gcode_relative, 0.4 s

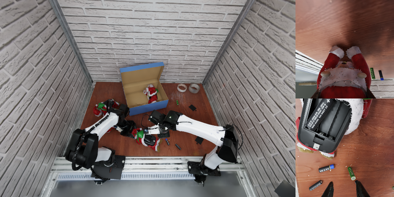R 172 -8 142, 18 8 -98, 96 21 19, 33. L 163 161 91, -13 -56 -82, 97 -24 1, 48. Camera -135 83 886, 61 1 -79, 7 -100 4

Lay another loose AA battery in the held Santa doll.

T1 G91 G1 X26.9 Y-33.2 Z-3.9 A-9.9 B-2.4 C11.8 S33.9
T2 G91 G1 X0.0 Y0.0 Z0.0 A0.0 B0.0 C0.0 S43.1
